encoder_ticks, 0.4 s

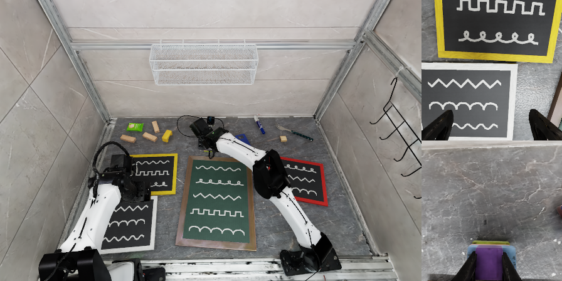R joints 37 147 130 -43 26 37, 532 -4 63, 61 -9 -79, -14 -99 0, 28. L joints -1 73 53 -55 -1 0, 263 303 122, 26 0 -97, -1 -100 0, 84. Camera -111 69 898, 62 -7 -78, -11 -99 1
2464,3719,3528,1554,2343,2472,28,2035,2879,2649,1427,2039,2047,84

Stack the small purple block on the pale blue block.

2463,3720,3531,1543,2339,2473,13,2035,2880,2649,1427,2039,2047,85
